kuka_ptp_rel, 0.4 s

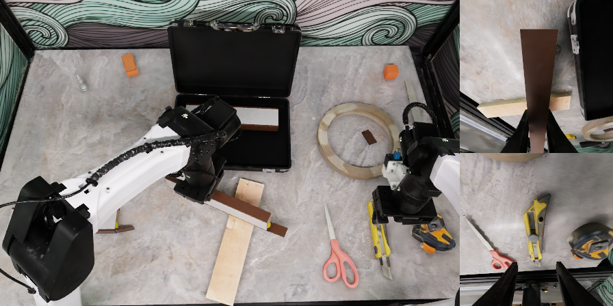R joints -7 91 58 -66 1 -4, 226 -334 72, -13 -1 -99, -3 -100 1, 55. L joints -39 112 91 -67 5 -103, 279 56 96, -4 -8 -100, 90 -44 0, 22. Camera -1 7 840, 45 0 -89, 0 -100 0

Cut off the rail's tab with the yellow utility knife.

R: PTP_REL {A1 -0.07, A2 0.08, A3 0.13, A4 -0.21, A5 -0.17, A6 -0.19}
R: GRIP(55.2)
L: GRIP(0.0)
